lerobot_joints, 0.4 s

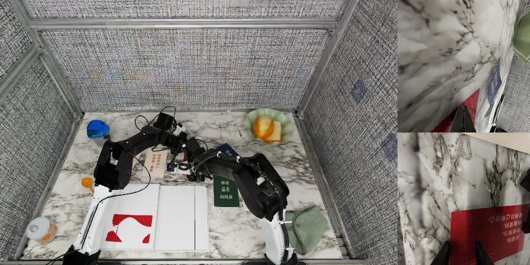R joints 37 119 77 -23 1 -55, 379 -23 20, 36 23 -90, 93 -1 37, 30. L joints -21 151 119 -27 46 -39, 506 -22 12, 7 -80 -59, 4 -59 80, 0. Camera -124 -53 888, 64 0 -77, 0 -100 0
{"right_j1.pos": 37.0, "right_j2.pos": 118.5, "right_j3.pos": 76.8, "right_j4.pos": -22.7, "right_j5.pos": 1.0, "right_j6.pos": -55.0, "right_grip.pos": 33, "left_j1.pos": -20.8, "left_j2.pos": 151.3, "left_j3.pos": 118.9, "left_j4.pos": -26.6, "left_j5.pos": 45.9, "left_j6.pos": -39.5, "left_grip.pos": 0}

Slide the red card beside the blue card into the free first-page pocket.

{"right_j1.pos": 39.5, "right_j2.pos": 115.5, "right_j3.pos": 74.5, "right_j4.pos": -16.8, "right_j5.pos": 11.7, "right_j6.pos": -55.8, "right_grip.pos": 32, "left_j1.pos": -20.9, "left_j2.pos": 151.1, "left_j3.pos": 118.4, "left_j4.pos": -28.9, "left_j5.pos": 44.5, "left_j6.pos": -39.3, "left_grip.pos": 0}
